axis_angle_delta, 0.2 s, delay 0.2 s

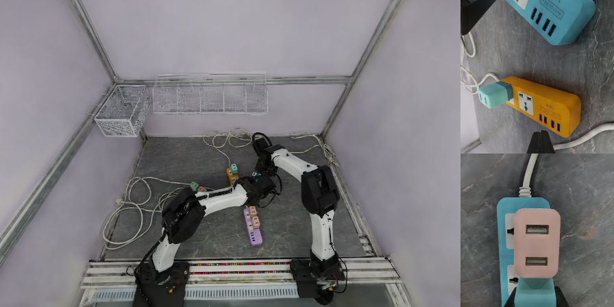R 434 -153 64, 29 -12 -95, -39 -92 0, 26. L 332 -35 94, 67 6 -74, -73 -14 -67, 0. Camera -109 41 884, 63 -1 -77, -2 -100 0

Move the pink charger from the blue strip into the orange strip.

right position: 0.2 0.2 1.6; rotation: 0.60 -0.61 0.52 2.4; gripper: 4.7
